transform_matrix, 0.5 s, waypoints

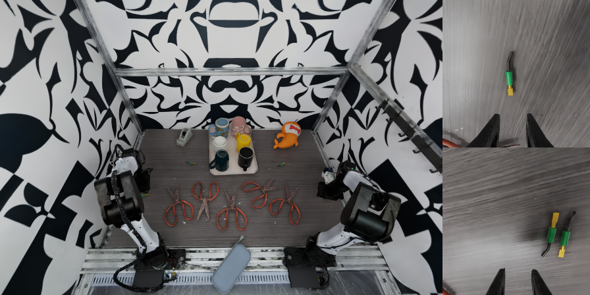R 257 -437 46, 15 2 -99, -19 -98 -5, 28. L 296 424 53, 1 3 -100, 98 21 2, 29. Camera -126 69 901, 63 -2 -78, -1 -100 1
right matrix: 0.971 -0.186 0.154 0.257 -0.191 -0.981 0.023 -0.437 0.146 -0.052 -0.988 0.046; gripper: 0.028
left matrix: -0.214 0.977 0.009 0.296 0.977 0.213 0.030 0.424 0.027 0.015 -1.000 0.053; gripper: 0.029

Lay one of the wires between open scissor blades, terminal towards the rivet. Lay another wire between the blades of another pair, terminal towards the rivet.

right matrix: 0.950 -0.265 0.166 0.271 -0.260 -0.964 -0.047 -0.493 0.172 0.001 -0.985 0.056; gripper: 0.029
left matrix: -0.226 0.973 -0.041 0.287 0.959 0.229 0.164 0.448 0.169 -0.002 -0.986 0.055
